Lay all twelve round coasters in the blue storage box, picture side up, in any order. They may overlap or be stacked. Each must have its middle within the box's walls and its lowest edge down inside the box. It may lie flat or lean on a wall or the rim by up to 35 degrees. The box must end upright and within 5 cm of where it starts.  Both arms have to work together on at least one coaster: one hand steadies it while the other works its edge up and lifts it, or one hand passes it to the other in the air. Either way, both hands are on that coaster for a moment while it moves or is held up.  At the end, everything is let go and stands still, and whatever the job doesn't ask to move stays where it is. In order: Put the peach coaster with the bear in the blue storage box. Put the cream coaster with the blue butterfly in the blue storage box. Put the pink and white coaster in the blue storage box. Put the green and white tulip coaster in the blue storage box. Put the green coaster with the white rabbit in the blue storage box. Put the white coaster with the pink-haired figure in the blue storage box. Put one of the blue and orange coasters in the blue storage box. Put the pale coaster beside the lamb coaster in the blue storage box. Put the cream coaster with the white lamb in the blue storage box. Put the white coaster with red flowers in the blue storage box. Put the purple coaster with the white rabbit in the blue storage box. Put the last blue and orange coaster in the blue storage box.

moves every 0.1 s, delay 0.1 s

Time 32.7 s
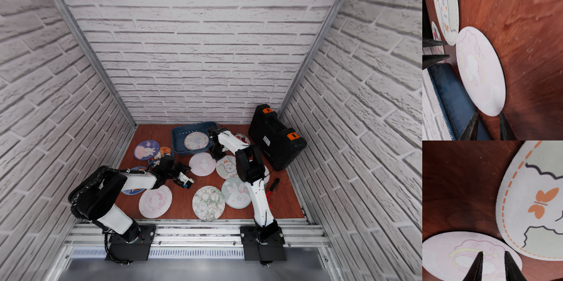C551 R511695365491600497562504422026 L470692345560563548450577460025

R500511499501500501475 L500516496
R499513500501500501490 L500519497
R498511503 L501516500
R495506508503500502500 L502509505503499499500
R496507507503500502500 L501510505503499499500
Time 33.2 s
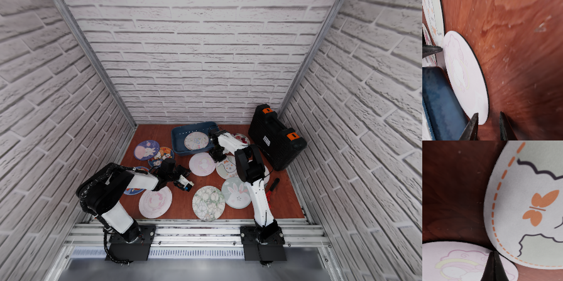C551 R512699363492600495562502422000 L470698343560565546449576460025

R497509505 L499511502
R498512502 L497512499
R499514501 L496512497497498502500
R500518499 L495512496496498503500
R501520498 L494512496496498503500
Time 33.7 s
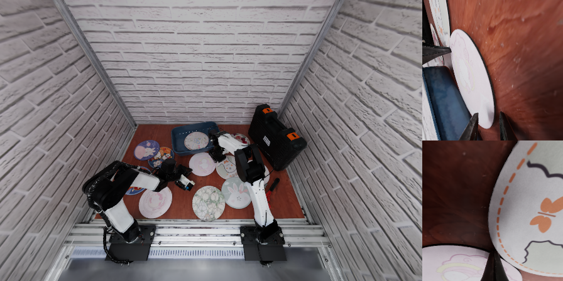C551 R512700363491600497562504422000 L471698345563560549452580464025

R501522498 L494512496496498503500
R501522498 L496512497496498503500
R501521498 L498512498496498503500
R501521498 L500512500496498503500
R501521498 L501512502496498504500
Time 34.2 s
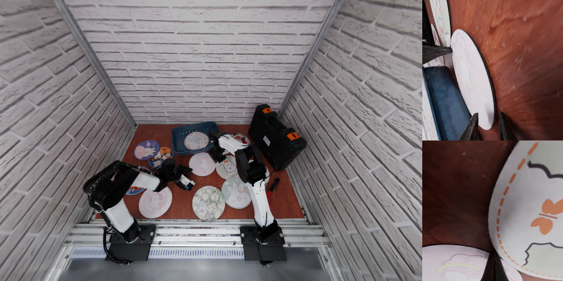C551 R512701363490599499562506422000 L471698346563560550452580465025

R501521498 L503511503495498504500
R501521498 L503511504495498504500
R501521498 L504510505495497504500
R501521498 L505509506495497503500
R501521498 L507507508495497503500
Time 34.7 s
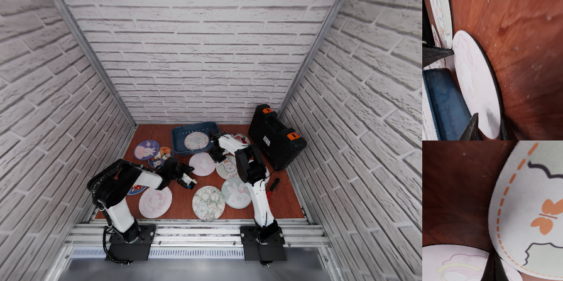C551 R512701364490599499562506422000 L474698348563560549451580465025

R501521497 L509506509496498503500
R500514498 L506500506497498502500
R499507500 L503494504498498500500
R498505500 L502485503501498497500
R498503501 L503475504504498495500
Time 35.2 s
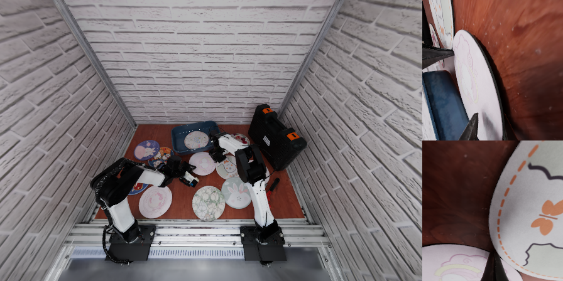C551 R512701364490600499562506422000 L477698350562562549451579463025

R498503502 L505467505506498492500
R498502502 L507457508509499489500
R498502502 L507460510510499489500
R498503502 L508463511510499490500
R497503502 L507467511509499492500
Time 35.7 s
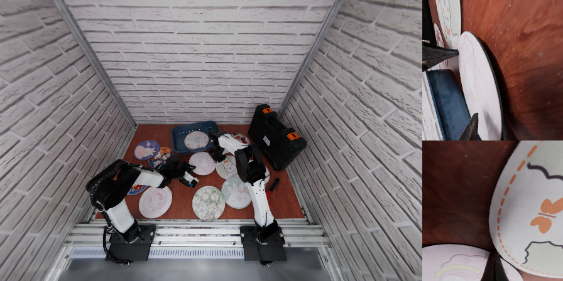C551 R512700364491600498562505422000 L476696349563560549454580462025

R498503502 L507468512509500492500
R498503502 L508468512509500492500
R498503502 L508468512509500492500
R498503501 L507469511508500493500
R498503500 L506475510507500494500
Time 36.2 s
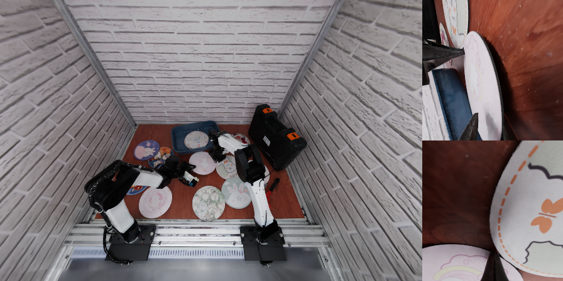C551 R512700364491600498562504422000 L477692349565557551456582464025

R499504500 L504485507504500497500
R499504499 L502495505
R500504500 L501499503
R500504499 L501499503
R500504499 L501500502
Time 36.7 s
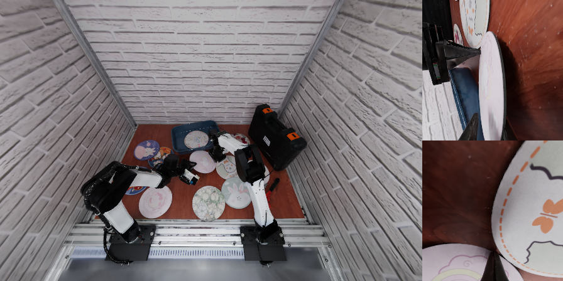C551 R512700364491600498562504422000 L479687351567551553459586468025

R500504499
R500504499 L499503500
R500503499 L498504500
R500503499 L498504499
R500503499 L498504499
R500503499 L499504499
R500503499 L499504499
R509492501 L504496493501500499474
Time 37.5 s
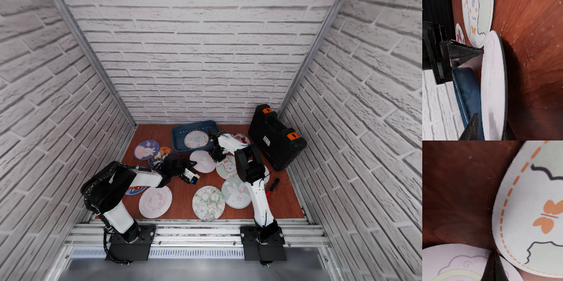C551 R512700364491600498562504422000 L479686352567551554460586469025

R519480503 L508488488502500497474
R529470503 L507479484503499496489
R536463500 L501483477499499498500
R534451497 L495468480
R529440495502498500500 L491458484500498499500
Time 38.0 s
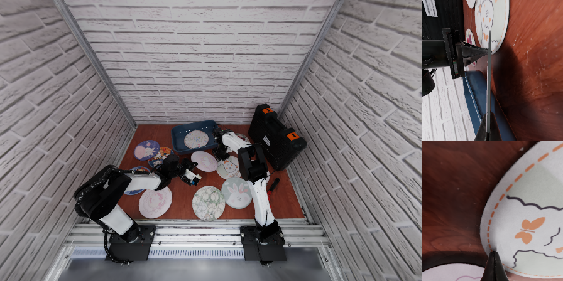C551 R519699365491599494561501421000 L482679348570545555464589474002

R520427489505497501500 L490450488
R515420484506497502500 L492448491496499502498
R513420476506498502500 L494446499495498503498
R515426470505499501500 L492448503494498504498
R517442466 L487460515493496506498
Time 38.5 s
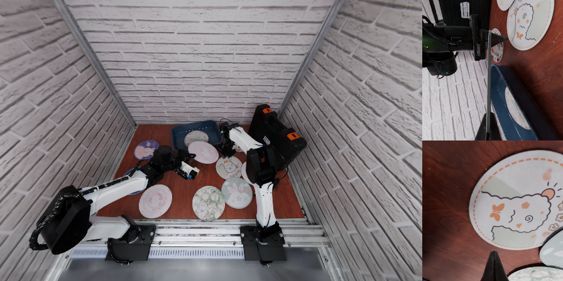C551 R525683361490599496563503422000 L481651348572538559468592479002

R517455466 L483470525492495507498
R515470472 L478480541493493507498
R512478479 L479493550493494508498
R510480487503500500500 L480517555490495509498
R507478493505500501500 L481531556489496509498
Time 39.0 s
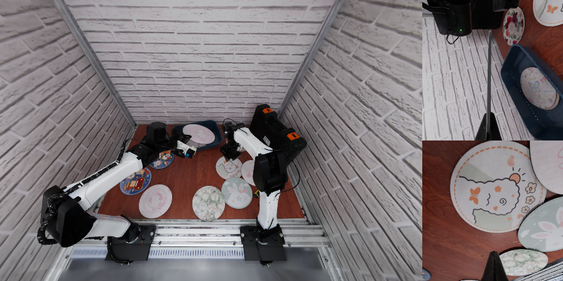C551 R529676351491599493563500422000 L475632364564541565468591474002

R506475498506500501500 L482542555489497508498
R505474499507500502500 L483546554489498507498
R505474499506500501500 L486551547491499506498
R505473499506500501500 L488554542492500505498
R504476499506500501500 L496559530494501503498
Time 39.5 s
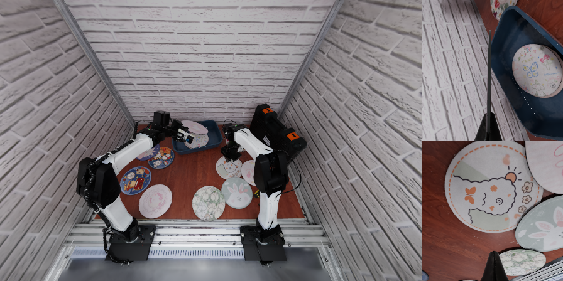C551 R529676351491599493563500422000 L467646389555553565464585461002

R503481499504500501500 L502561524496502502498
R503489499 L508559518499503501498
R502497499 L511557515
L510550510
L509546506
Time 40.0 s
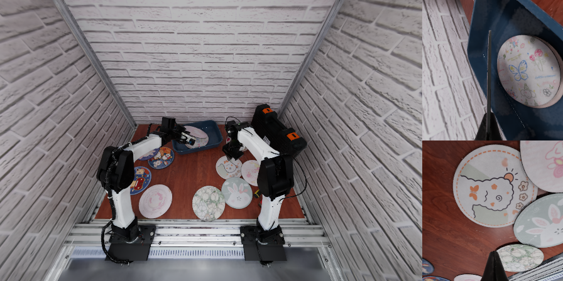C551 R530670350490599497563504422000 L467666398553557562463582456002

L506532502
R499501502 L505520499
R499501502 L504514497
R500501502 L503514495
L503516494498502501498
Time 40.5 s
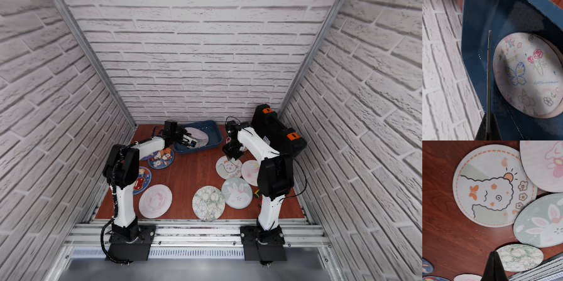C551 R530670350490599497563504422000 L468672401553555564463583458002

L503517494497502501498
L503516494497502501498
L502512496498502501498
L501508497
L501503498
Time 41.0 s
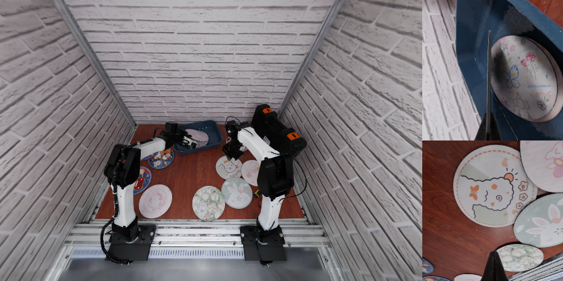C551 R530670350489599497563505422000 L468676399554557562462582457002

hold
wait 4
R496502495500495500500 L500499501498500501524
R492502490501491499500 L500499501497500502524
R487503483502485499500 L499506499494500504518
R484504475502480499500 L497511498493499506500
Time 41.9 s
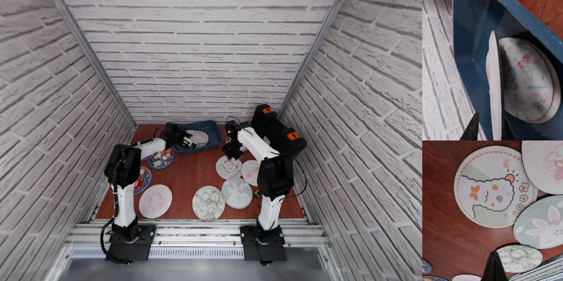C551 R530671350490599497566504425000 L469676399554558561461581457024

R482500471503477500500 L494519495490499509500
R482495473505476501500 L491525493487499511500
R484494474506476501500 L489522493486498513500
R485497474506476501500 L488518493485498515500
R487499472505476501500 L486505489486498514500
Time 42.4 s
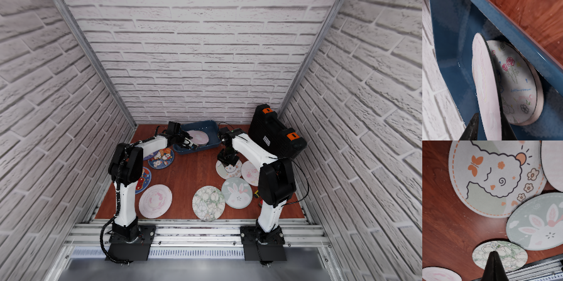C551 R524673340492600496584504445000 L468682397549569553454572448024

R488500473505476501500 L483495485486498513500
R488500473505476501500 L481483477487498510500
R488500473505475501500 L480471472489497507500
R490501472505475501500 L486463464488494501500
R491502473505475501500 L492451460487492496500
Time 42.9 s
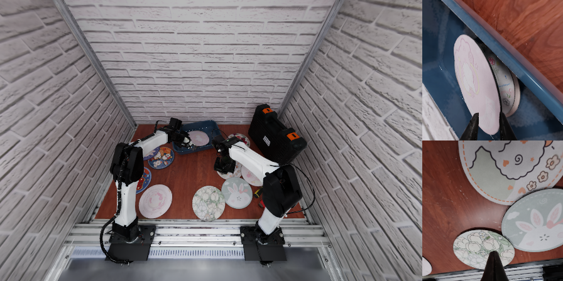C551 R519675330493600497596506473000 L465681392542581541448559438024

R493502473505476501500 L501454452482487490500
R493503473505476501500 L509466442475485486500
R493503473505476501500 L514479434469483484500
R494504472505475502500 L515486429465481483500
R495504473505475502500 L513485429463479484500
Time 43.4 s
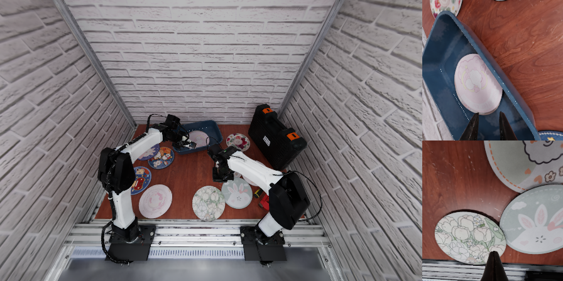C551 R516677320495600498600506502000 L468669376548583530464549421024

R497505473505476502500 L511482430462478485500
R497505474505476502500 L511483434462478487500
R498506474504476501500 L510487435461478489500
R498506474504475501500 L509498439460478492500
R499507474504475502500 L508506443459479495500
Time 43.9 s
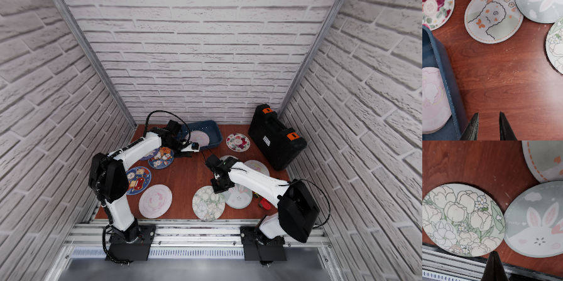C551 R515680309495600500595505532000 L474668354556582507491515402024

R501508474504475502500 L508513449459479498500
R502508475504476502500 L508516452459479499500
R502509476504476502500 L508520454458480502500
R502510476504476502500 L507525454457480504500
R503511477504476502500 L505526455456480506500
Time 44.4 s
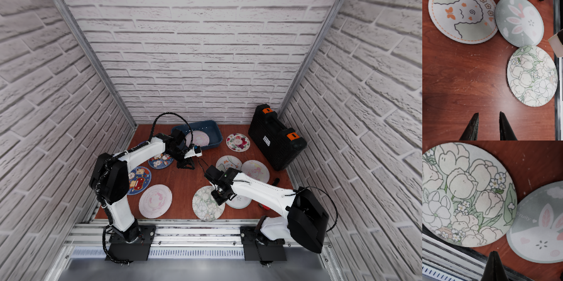C551 R516683300495600502581503559000 L479674338560578484513471405024

R503512477504477502500 L504524455457480507500
R503514480504479502500 L503521457458481508500
R503516482503480502500 L503519458459482510500
R502518485503483502500 L502520462463484510500
R501519487502485503500 L500522465466486510500
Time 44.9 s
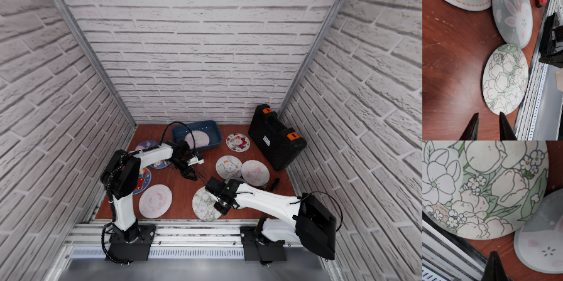C551 R518689292495600503563501578000 L481685324560571463535435432024

R500517490502489503500 L498520473474489508500
R499514493502491504500 L498519481481491506500
R497508495502494504500 L499510488488494504500
R497504496501496504500 L499503492491496502500
R497501497501497503500 L499499493493498502500
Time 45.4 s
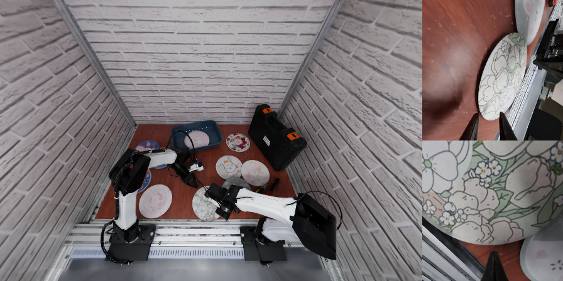C551 R519695289494600504553500585000 L482693317560565454546424453024

R498501496500498503500 L498498493494499502500
R499501495 L497498493494499502500
R500501495 L497498493494499502500
R500501495 L497498493495499502500
R500500496 L497499494496500502500
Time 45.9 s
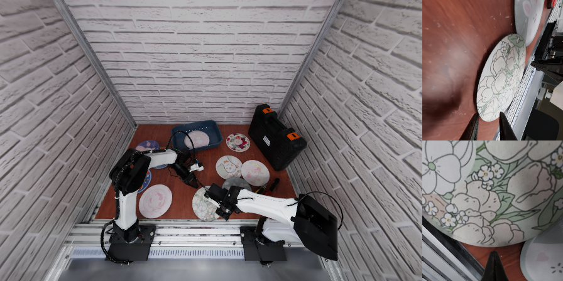C551 R519695289493600505552500585000 L482693316561564453547423456024

R499500498 L497499496
L498499497
hold
hold
hold
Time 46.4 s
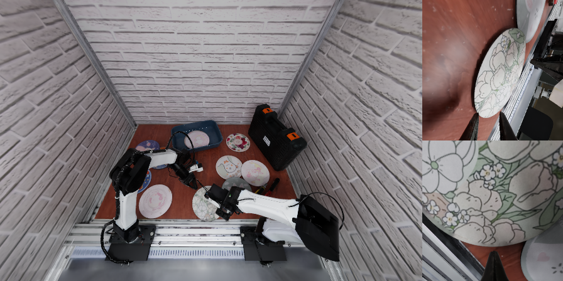C551 R519695289492600505552500586000 L481693315559563451548423459024

hold
hold
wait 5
R502505500 L499506502
R503510501 L497512502
R503513501 L497517502
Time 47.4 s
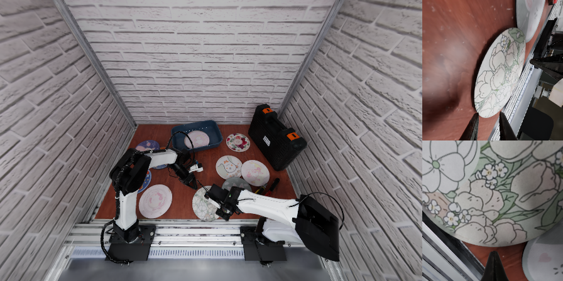C551 R519695288492600504551501586000 L481693315559563451548423458024

R501513502 L498519501
R498511502 L498518499
R497509503 L499516499
R499509502 L499513500
R502509501 L499512500
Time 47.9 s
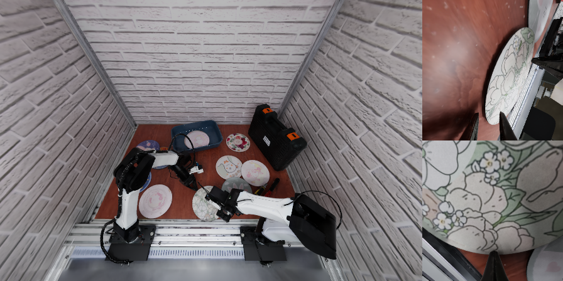C551 R519699288492600504551501586000 L481698315559563450547423458024

R503508500 L498509500
R504508499 L497509500
R504507499 L498509498
R504506499 L500509497
R504506499 L501509495
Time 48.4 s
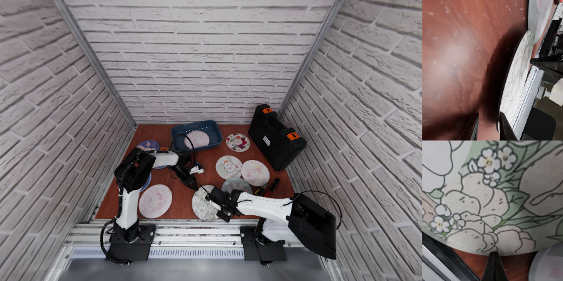C551 R519701288490599505550501586000 L482699315560562451546422458024

R504506499 L503509494
R504506499 L505509492
R504506499 L506509491501500503500
R504506499 L506509490501499504500
R504506499 L506508490502499504500
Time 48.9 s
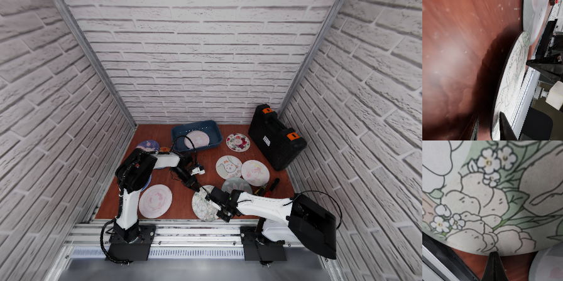C551 R519701288490599505550501586000 L484699313562560450545420460024

R504506499 L506507490503500505500
R504506499 L507506491503500505500
R505505499 L504500494502500504500
R505505499 L500494497501499503500
R504503499 L498485499499499500500
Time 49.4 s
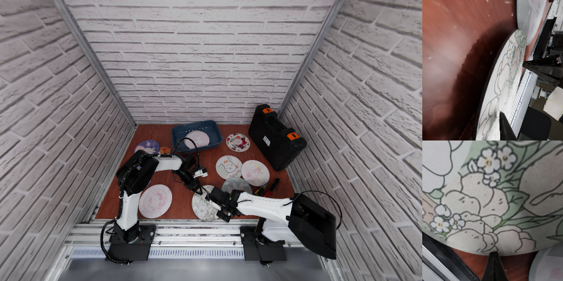C551 R519701288490599505550501586000 L488699309562559448544419460024

R503502500 L499476499497499497500
R502501500 L501467498495499494500
R502500500 L505459498495499490500
R502500501 L506464500497499490500
R502500501 L504472501498499493500
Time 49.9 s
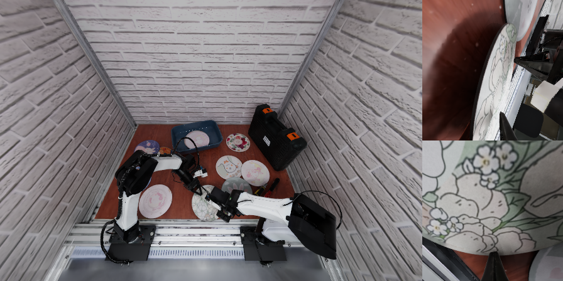C551 R519701288490599505550501586000 L488694307563555445542416465024

R502500501 L503480502500499495500
R502500500 L502484503500499496500
R502500501 L502486504501499496500
R502500501 L502486504501499496500
R502500500 L502488504502499497500
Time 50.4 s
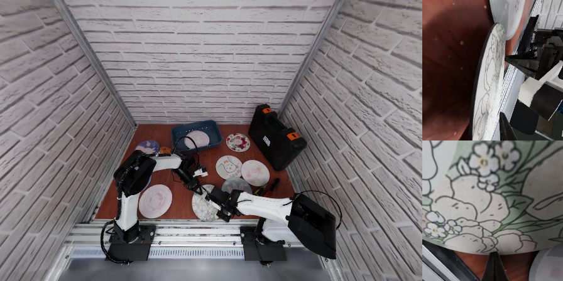C551 R519701288490599505551501586000 L489691307565551443540414468024

R502500500 L501491504502499498500
L500495503
L500500501
L500502500
L500502500
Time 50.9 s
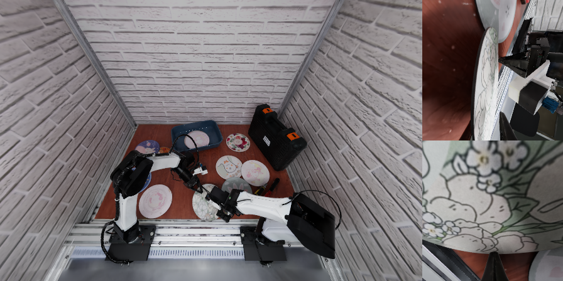C551 R519701288491600504551501586000 L489687308567550445538414466024

L500502500
L500502500
L500502500
L500502500
L500502500
L500502500
L500502500
R510488502 L500495507499500499475
R519475504 L501488514497500497475
R530466506 L498480521496500496490
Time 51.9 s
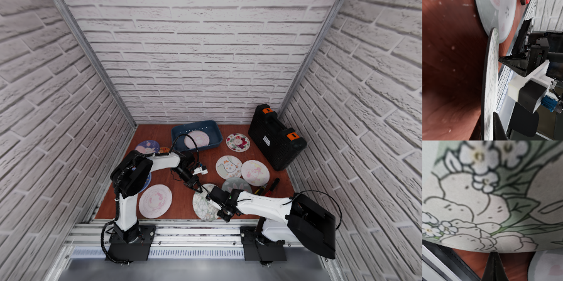C551 R521700288492600503552501585000 L490685309568549445536413467006

R534463505501499501500 L491484523497500499500
R533471504501500500500 L484477520496498502500
R531480502499500499500 L481468519496496504500
R523488502499500499500 L479458526499489507498
R514491503499500500500 L476452533502483510498
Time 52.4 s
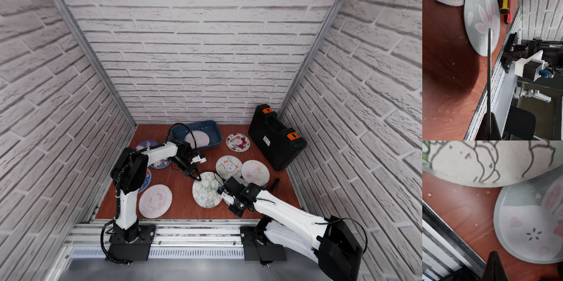C551 R533690291492600506557500582000 L489676320572547448534412468002

R508492504500499502500 L473445539505476512498
R506492506501501503500 L472440544507472513498
R505492508502502504500 L471444546506468512498
R505493508502502504500 L470449549505465511498
R505494508502503504500 L469461555502462509498
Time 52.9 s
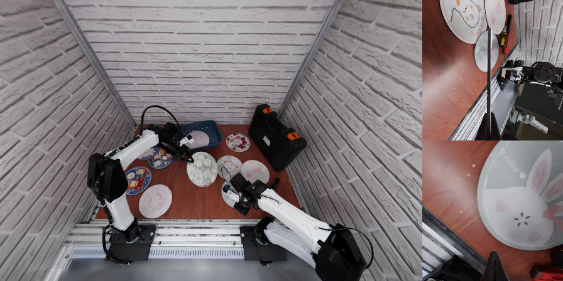C551 R541689293496600503562500579000 L478651337579558478553419475002

R506494508502503504500 L468469561500461507498
R506495507503503504500 L467478570499459504498
R507496507503503504500 L466484576499458502498
R507497506502503504500 L464485580499458500498
R508499504501503503500 L463485583500458497498
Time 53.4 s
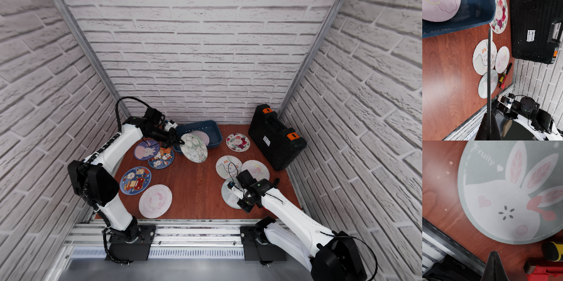C551 R546688295496600505568499573000 L465640358576563514563423506002

R507501503501503503500 L465491582500460495498
R507502502501502503500 L466500578500463494498
R507504501501502503500 L479516569500470495498
R507505501502502503500 L491526562502477496498
R505506502502502503500 L506539554504484498498
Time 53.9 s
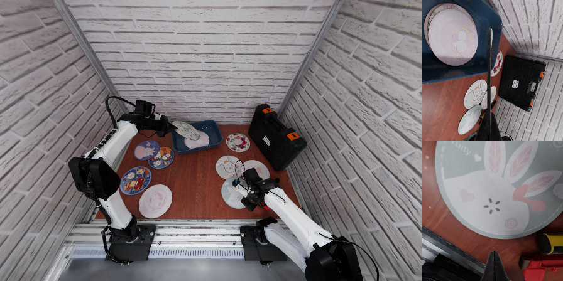C551 R551689297496600504573500568000 L454639382567560544550420533002

R504506503503502503500 L514552547504489499498
R502506505503502504500 L523562541503493500498
R502508504503501504500 L527565539504496501498
R501508504503501503500 L526561538505496501498
R500509504503500503500 L524558536506496501498
